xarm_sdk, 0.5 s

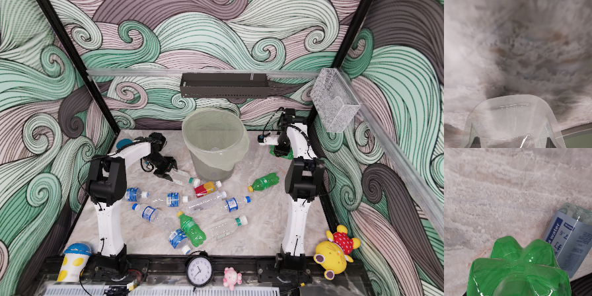R 501 -346 123, 25 0 -97, 95 -21 24, 60. L 403 171 40, -2 -39 -92, 94 -31 11, 54. Camera -127 -71 879, 64 0 -76, 1 -100 0
right.set_servo_cartesian([501.0, -346.4, 123.3, 165.9, -3.0, 78.3])
right.set_gripper_position(537)
left.set_servo_cartesian([403.1, 170.9, 40.2, 173.5, 22.0, 69.4])
left.set_gripper_position(483)

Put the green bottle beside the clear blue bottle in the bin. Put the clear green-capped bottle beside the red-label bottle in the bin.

right.set_servo_cartesian([497.7, -319.0, 213.0, 158.3, -12.2, 74.0])
right.set_gripper_position(471)
left.set_servo_cartesian([406.4, 175.7, 91.3, 168.6, 21.3, 65.6])
left.set_gripper_position(421)
